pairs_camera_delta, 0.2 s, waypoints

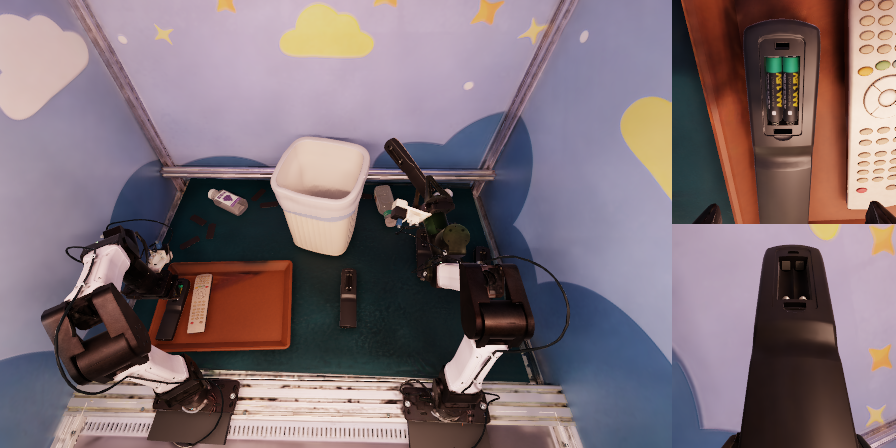R 240 -104 835, -17 -94 29, 24 -33 -91, 48. L -476 195 859, 2 55 84, 100 0 -2, 67. Camera 895, -1 -61 -79

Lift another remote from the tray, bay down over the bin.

R: position x=+0 y=+36 z=-2 rotation rx=-5.8 ry=-9.0 rz=+9.5 grip=-45 | L: position x=+0 y=+1 z=+0 rotation rx=-0.3 ry=+0.2 rz=+0.2 grip=-1
